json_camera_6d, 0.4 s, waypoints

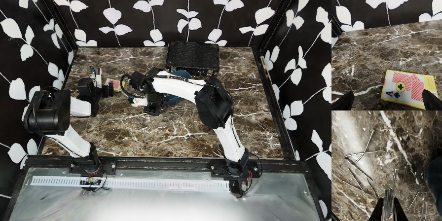R -51 11 883, -1 50 87, 27 -83 48, 11. L -325 -143 968, 0 -60 80, 99 9 7, 95. Camera 842, -2 -50 -87
{"right": {"position": [-0.051, 0.011, 0.883], "rotation": [-0.964, -0.234, 0.127, 0.266, -0.834, 0.483], "gripper": 0.011}, "left": {"position": [-0.325, -0.143, 0.968], "rotation": [0.111, -0.799, -0.592, 0.994, 0.088, 0.067], "gripper": 0.095}}

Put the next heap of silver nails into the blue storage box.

{"right": {"position": [-0.015, -0.108, 0.885], "rotation": [-0.960, -0.103, -0.259, 0.011, -0.943, 0.333], "gripper": 0.000}, "left": {"position": [-0.325, -0.144, 0.968], "rotation": [0.111, -0.798, -0.592, 0.994, 0.088, 0.067], "gripper": 0.095}}
